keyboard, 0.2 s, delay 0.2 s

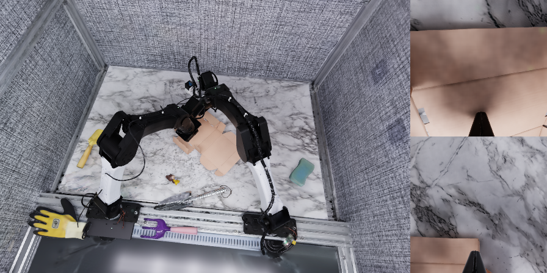R -24 859 600, -38 87 32, 68 3 73, 0. L -41 900 481, 21 96 20, 68 -28 68, 0. Camera 915, 1 89 46, 100 -2 0

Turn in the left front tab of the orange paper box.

R> a6 r13 w3 i1 q1 j1
